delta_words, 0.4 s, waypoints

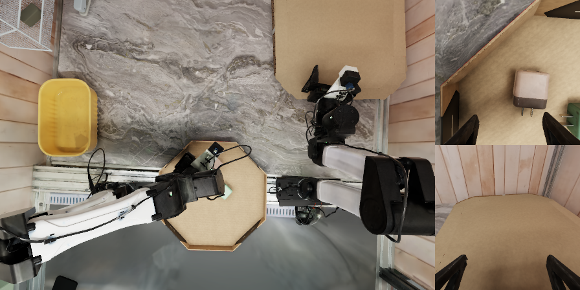R 333 632 225, 20 17 96, 98 -3 -20, 93. L -52 680 -53, 21 95 25, 76 1 -65, 70. Camera 739, 0 100 2, 100 0 0

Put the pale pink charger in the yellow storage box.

L right 38 down 18 away 4 cw 6 tipright 1
